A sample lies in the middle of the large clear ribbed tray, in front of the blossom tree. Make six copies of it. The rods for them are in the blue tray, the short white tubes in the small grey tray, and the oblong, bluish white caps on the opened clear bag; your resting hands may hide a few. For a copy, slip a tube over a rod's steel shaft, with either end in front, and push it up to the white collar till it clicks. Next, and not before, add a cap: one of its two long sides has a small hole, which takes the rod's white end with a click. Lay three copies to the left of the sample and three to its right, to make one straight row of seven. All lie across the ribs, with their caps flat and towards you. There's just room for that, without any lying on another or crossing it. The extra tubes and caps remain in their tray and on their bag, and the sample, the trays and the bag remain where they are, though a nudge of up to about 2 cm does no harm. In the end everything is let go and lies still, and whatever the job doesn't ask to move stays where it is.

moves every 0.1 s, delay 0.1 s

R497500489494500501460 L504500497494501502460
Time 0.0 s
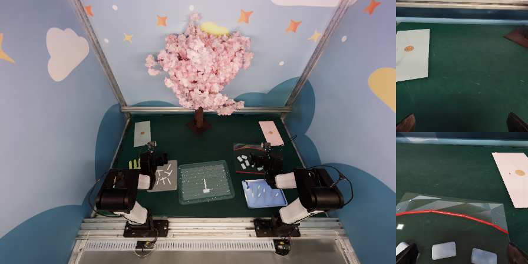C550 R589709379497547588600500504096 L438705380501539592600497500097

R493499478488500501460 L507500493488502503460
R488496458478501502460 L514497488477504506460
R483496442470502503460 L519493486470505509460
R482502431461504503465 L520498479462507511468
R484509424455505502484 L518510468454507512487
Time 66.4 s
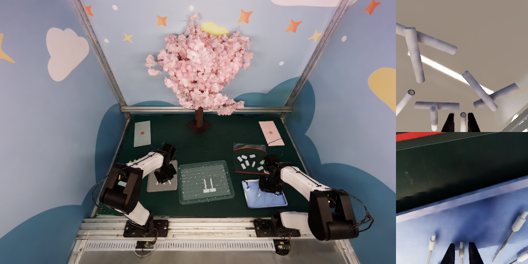C550 R587720327500600498597500476017 L455720342500600499586500551016

R500500500500500500488 L501500500500500500489
R500500500500500500488 L501500501500500500489
R500500499500500500495
hold
R501490499 L500490500
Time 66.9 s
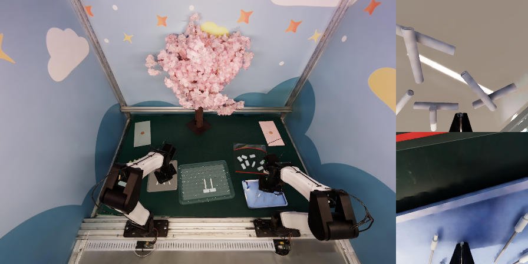C550 R587720327499600499597501476004 L455720343501600499586500551004

R501480499 L500480500
R497473501503492503500 L503474502500502496500
R493468506507484508500 L506470506501503491500
R480467512514470514500 L515467512502506483500
R469467514518459519500 L524465516503508477500
R459469517524451522500 L533466521504510473500
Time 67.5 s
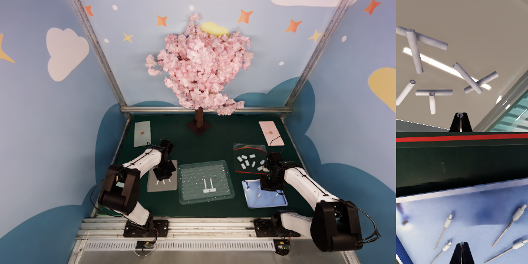C550 R584713327492600504599509494004 L457714345509600498587493550004

R453470520528447523500 L538468522504511471500
R450472523533446523500 L541473522504511470500
R448475523536446522500 L542476522503511469500
R447477522540446521500 L543477524505511468500
R446477521543447520500 L544475528507510467500
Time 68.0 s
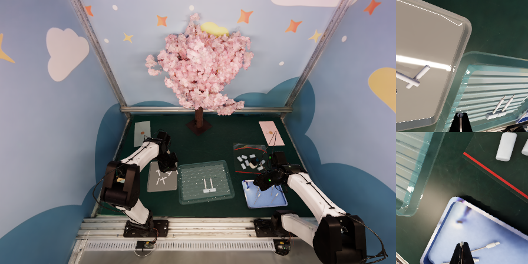C550 R569706332460590518579524557004 L468706352541591497584464540004

R445475522547449520500 L545474531509510467500
R445473523550451520500 L545473532511509466500
R446472524553454520500 L545472533512508466500
R447471523555456520500 L545471532513508466500
R447469523558458520500 L546469534514507466500
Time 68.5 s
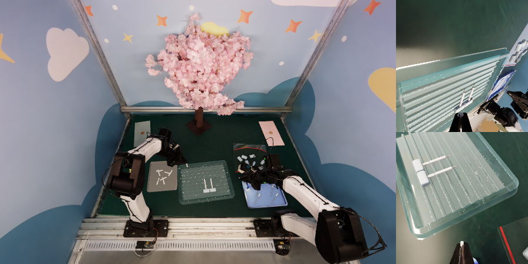C550 R551704338430567524529496596004 L482702361570571496569434531004

R448466522561460520500 L546468534515507465500
R448464522564463521500 L547467533515506465500
R450462520566465521500 L549467532515506465500
R450459518568468522500 L549467529514506465500
R451456516570470522500 L547469526514506465500
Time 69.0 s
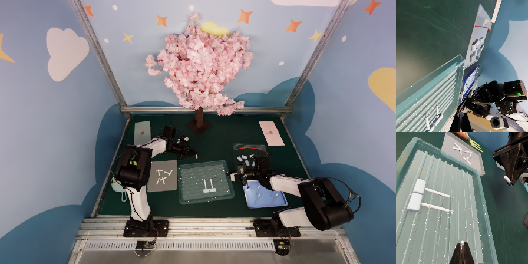C550 R533702344409538518492441581004 L497698373591542500541411519004

R457455512567475522500 L543470521513505467500
R462454511563479521500 L539467518514504469500
R470454510555484519500 L532465511515504473500
R477458506546488516500 L528465504515504476500
R483466502531492511500 L520468492513504482500
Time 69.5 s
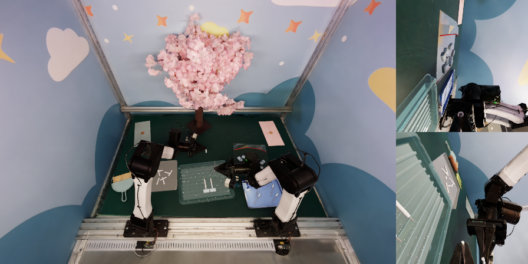C550 R518695347401511507491404527004 L509696380599514502513402513004

R487474501520495508500 L512471483511503487500
R490481501512497505500 L505473482509503492500
R492486502507498504500 L503477486509502494500
R495490503505499503500 L503478491509502496500
R496491504504500502500 L504478493509502496500
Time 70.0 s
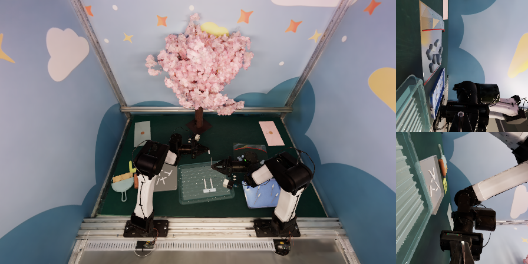C550 R514689347400504503497400508004 L512695376600503501503401510004

R497492505504500502500 L504478495508502497500
R497493505503500502500 L504478495508502497500
R497492505503500502500 L504479496508502497500
R497494504 L504479496508502497500
R498497502 L503480496507501497500
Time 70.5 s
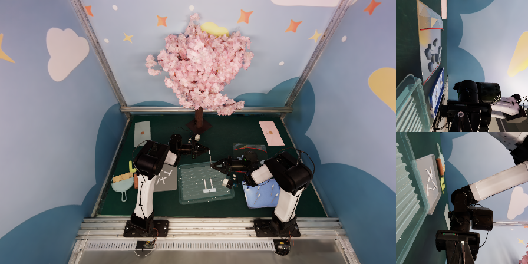C550 R514688347400502502498400505004 L513694376600503500503400508004

L502485497505501498500
L500492498503501499500
hold
L500503500
L500503501
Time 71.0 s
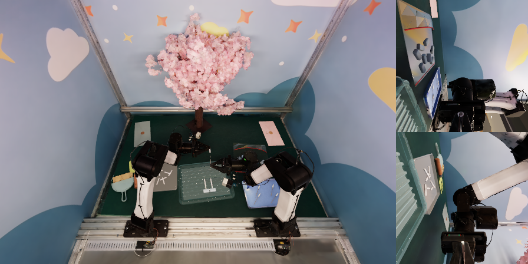C550 R513687348400502502498400504004 L513688375600500499500400502004

L500503501
L500503501
L500503501
L500503501
L500503501
L500503501
L500503501
L500502498
L501501495
L502500492
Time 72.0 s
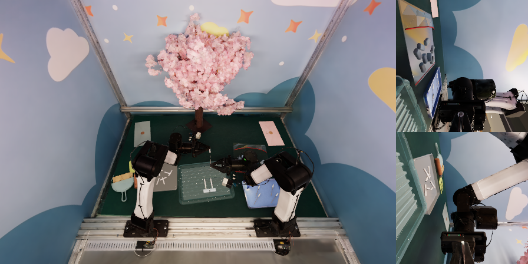C550 R513687348400502502498400504004 L513688375600500499500400502004

L502499492
L502496491501501499500
L501494492502503499500
L500492493502502499500
L500492495502502499500
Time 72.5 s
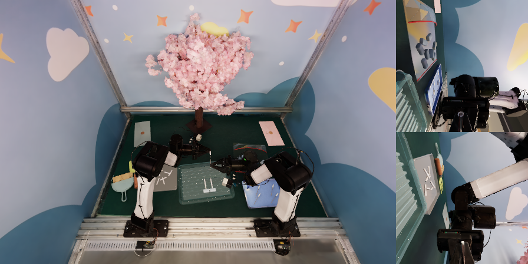C550 R513687348400502502498400504004 L514690372600501497501400505004

L500492496
L500492496
L500492497
L500492497
L500492497
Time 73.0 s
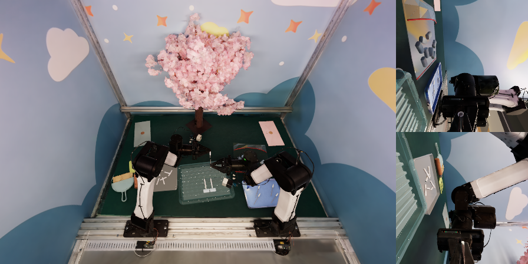C550 R513687348400502502498400504004 L514690372600501496501400505004

L500494498
L500497499
hold
hold
hold
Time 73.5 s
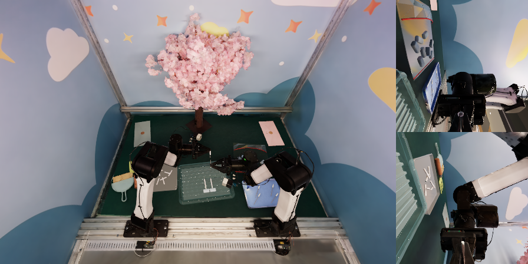C550 R513687348400502502498400504004 L514688371600500496501400503004

hold
L500501500501500500500
L500501499502500500500
L500501499
L500501500
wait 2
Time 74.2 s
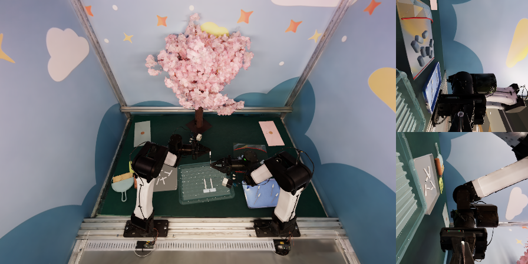C550 R513687348400502502498400504004 L514688371600500495501400503004

L500500497502502500500
L500500494502504500500
L500500492501505500500
L500500493500504500500
L500500496
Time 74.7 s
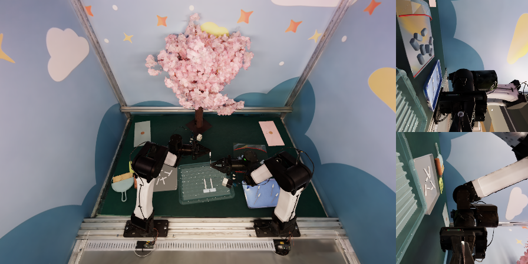C550 R513687348400502502498400504004 L514688370600500493500400501004

L500500497
hold
hold
hold
L499500494498496500500
L499500489497491500500
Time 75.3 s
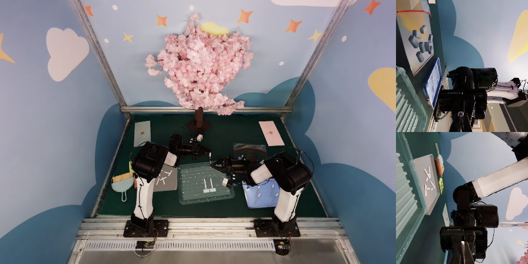C550 R513687347400502502498400505004 L514688369600500491500400500004

L499499482497491500500
R501498502 L501496480499494500500
R501498502 L502496479500496499500
R501498502 L501496478
R500498501 L501497482
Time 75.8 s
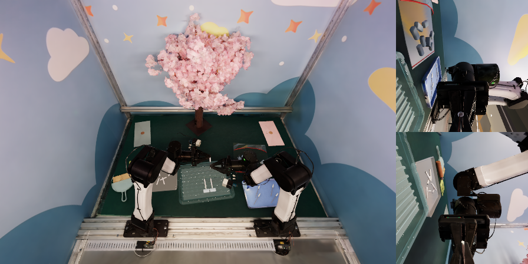C550 R513688347400502500498400506004 L513689361600501498501400503004

R501498502 L502497485
R501498504 L503498489
R501499504 L503499491
R501499505 L504499491499503500500
R501499504 L504499491499504500500
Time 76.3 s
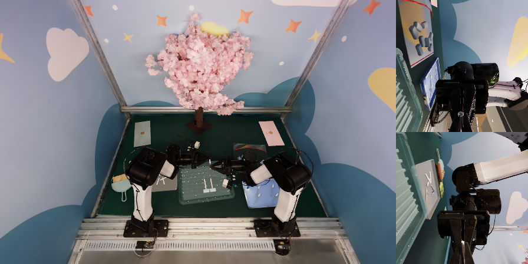C550 R513687346400502498498400504004 L512688358600500503500400502004

R501499504 L504499491499504500500
R501500504 L504499492499504500500
R501500504 L503499492499504500500
R501500504 L503499492499504500500
R501500504 L503500492500503500500
L502500495
L500500498
L500500498
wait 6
R503500499500499500540
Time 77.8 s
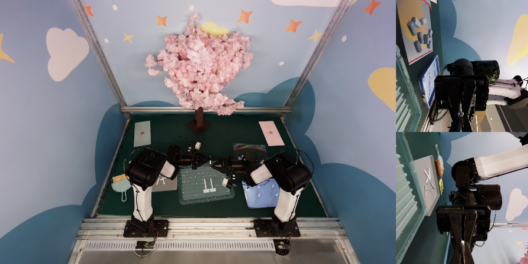C550 R513687347400502501498400504004 L513688357600500501500400503004

R506500498500500500540
R518500495500498500528 L499499504
R528499489501495500506 L494499518500492500500
R531499486494496498500 L494499521500491500500
R527499483487497496500 L494499519500491500500
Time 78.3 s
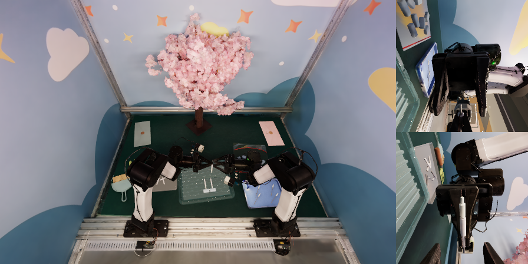C550 R519688351401503511498400507048 L515688351600500491501400503004

R529502481472501492500 L497499516500493500500
R534509484460505488500 L499499511500495500500
R540517487450511486500 L501499506
R541527489444515485500 L501500504
R540532490441518486500
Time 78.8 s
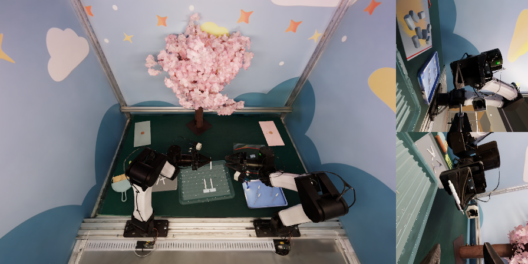C550 R534684352405519526492408538048 L514688355600500498500400503004

R540531490441520486500
R540529488443523487500
R539525488445526488500
R539522488448529489500
R539519490450532489500
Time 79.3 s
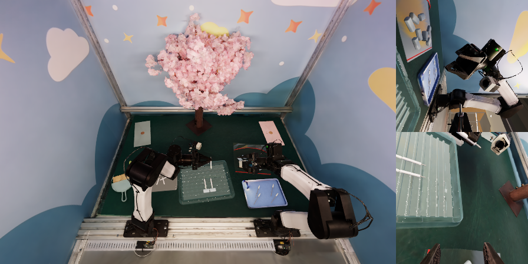C550 R553693356425557535503450587048 L514688355600500499500400503004

R539518492453535489500
R539520494455537488500
R540522495458540487500
R540521497460541486500
R541521499464543484500
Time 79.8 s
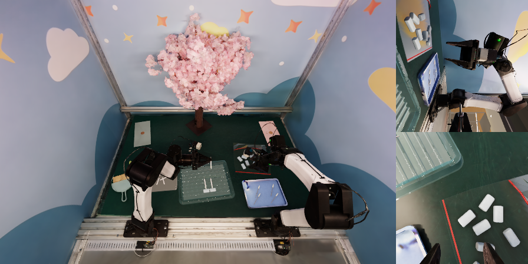C550 R571700357458587527542492590048 L514688355600500499500400503004

R541521501467545483500
R537522500472542483500
R532521499476538484500
R521520498482531488500
R512518497486524492500
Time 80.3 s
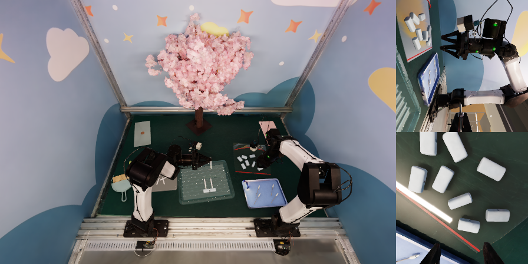C550 R588708360495600507582500557048 L514688355600500499500400503004

R501519497491515497500
R494521498495508502500
R490519500497503505500
R488518500498501507500
R486515498497499507500
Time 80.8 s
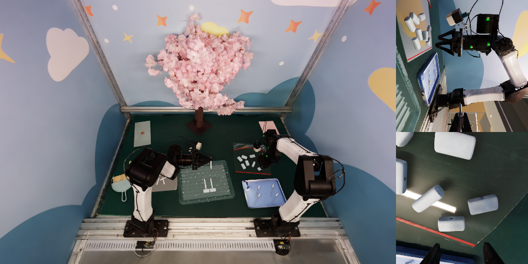C550 R594712359506600500591494541048 L514688355600500499500400503004

R485513497497498507500
R485511497497498508500
R486511497497498508500
R485511496497498508500
R485511496496498508500
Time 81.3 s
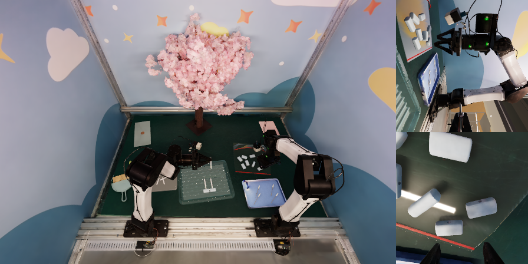C550 R594713360507600501592494540048 L514688355600500499500400503004

R487509496497498507500
R488506497498498506500
R490502499499498505500
R493500500500499504500
R496499501
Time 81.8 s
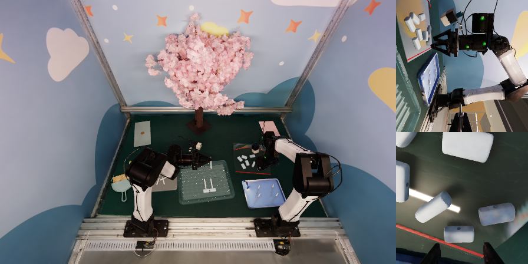C550 R592716359502600497591499540048 L514688355600500499500400503004

hold
hold
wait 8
R501502502
R500504504500499499500
R500507504
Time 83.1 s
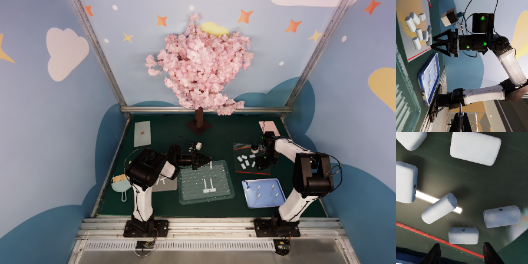C550 R590717359500600497591502541048 L514688355600500499500400503004

R500508505
R501506505
R501506503
R501508501
R501507500
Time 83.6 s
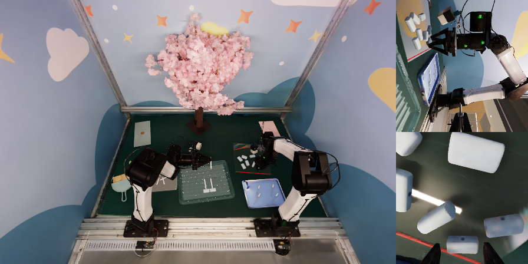C550 R590719360500600497591501542048 L514688355600500499500400503004

R501507497
R501506496
R501506496
R501505496
R501505495
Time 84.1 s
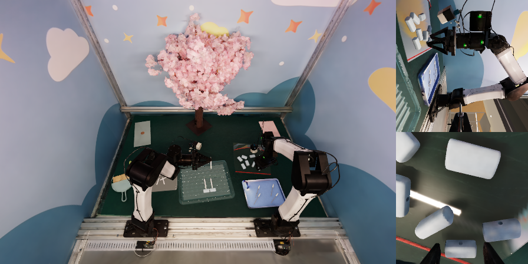C550 R590719361500600499591501542048 L514688355600500499500400503004

R501504496
R500503497
hold
hold
hold
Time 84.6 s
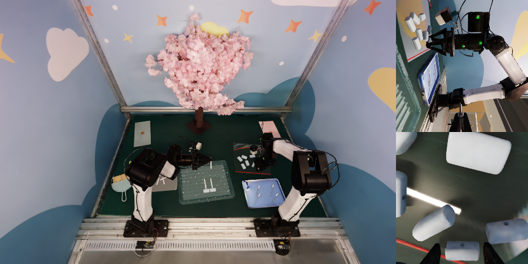C550 R590720359500600497591501542048 L514688355600500499500400503004

hold
R500500500500500500477
R500500500500500500477
R500499500500500500487
R500499500500500500495
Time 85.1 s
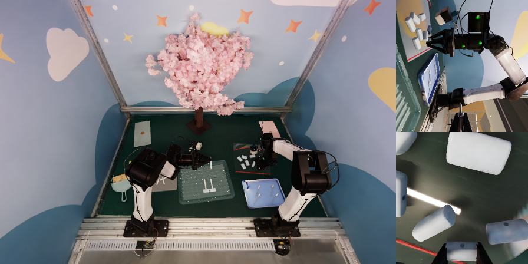C550 R590720359500600498591501542030 L514688355600500499500400503004

R500500500500500500495
R500500500500500500495
R500500500500500500505
hold
R500487500
R500475500
R492465497500502507500
R485458497501504514500
R463454486501508527500
R443453476499511537500
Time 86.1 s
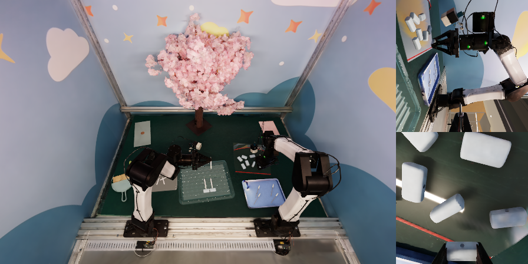C550 R588714358495600495591507542030 L514688355600500499500400503004

R429456468495513544500
R421461463492514548500
R416466460489513551500
R412466462488512552500
R412463468489511553500
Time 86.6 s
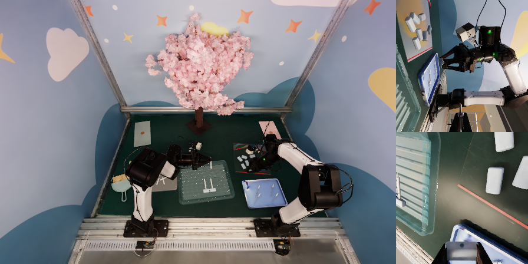C550 R564704345449585493582551526030 L514688355600500499500400503004

R412459474490511553500
R413458478490510554500
R414455482490509555500
R422453491491506551500
R425449498493505550500
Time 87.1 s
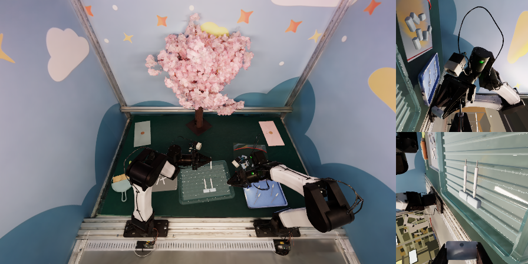C550 R536702329414550489550586506031 L514688355600500499500400503004

R431449501496503547500
R435452497495500545500
R447453500497499540500
R458451505499498535500
R468451507502498531500
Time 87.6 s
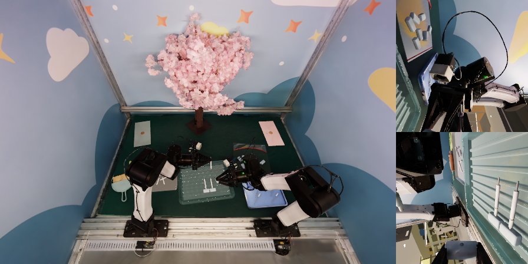C550 R521701333404527494527596495031 L514688355600500499500400503004

R478453509504497526500
R487458507506497521500
R494462506508497515500
R497466505510498511500
R498472504510498508500
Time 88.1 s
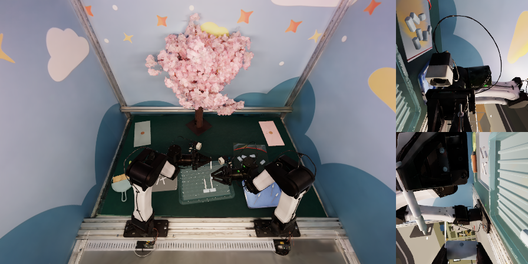C550 R514695336400506494507599489031 L514688355600500499500400503004

R499479503508498506500
R499481503508498506500
R498482503508499505500
R498482503508499505500
R499486502506499504500
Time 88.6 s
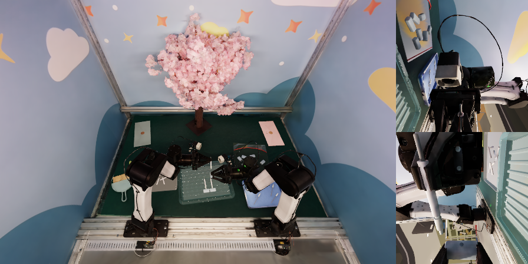C550 R513692336400503493503600492030 L514688355600500499500400503004

R500489501505499503500
R500493500503499502500
R500496500
R500497500
hold
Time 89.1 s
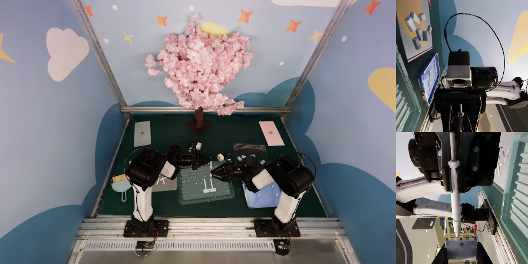C550 R513689336400500491500600497031 L514688355600500499500400503004

hold
hold
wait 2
R501501503
R501500506
R501500509
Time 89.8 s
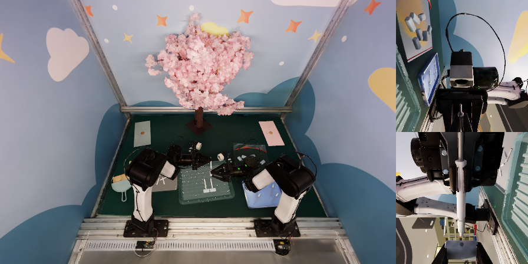C550 R513688337400500491500600498031 L514688355600500499500400503004

R502501508
R502503505
R502505502
R501505502
R501505502
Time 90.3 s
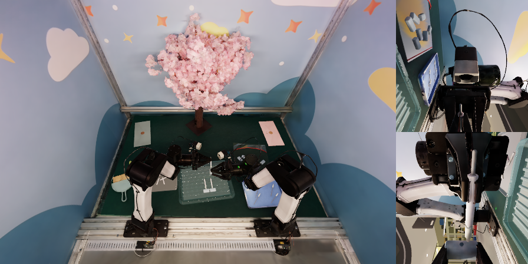C550 R513687338400499491499600499031 L514688355600500499500400503004

R501505502
R501504502
R501504502
R500503501
R500503500
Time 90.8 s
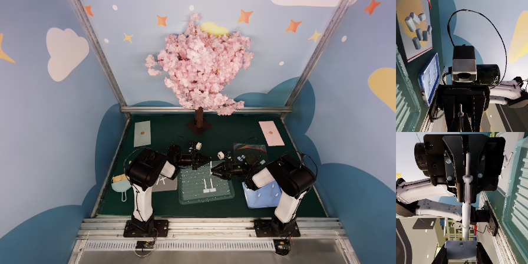C550 R513687339400500492500600498031 L514688355600500499500400503004

R500503500
R500503500
R500502500
hold
hold
hold
